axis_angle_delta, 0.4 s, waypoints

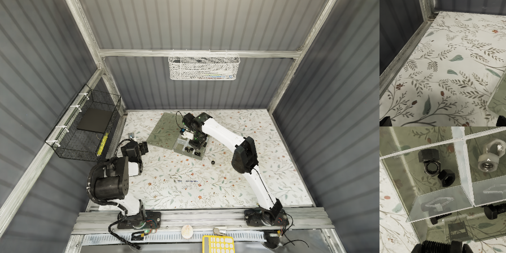R 358 15 97, 6 1 -100, 83 -56 4, 35. L 389 394 81, 85 33 -42, 33 -94 -9, 94. Camera -129 71 877, 63 -1 -77, -2 -100 0

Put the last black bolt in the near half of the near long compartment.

right position: -0.1 0.3 -1.1; rotation: 0.01 0.16 0.99 14.2; gripper: 0.0
left position: 0.0 0.0 0.0
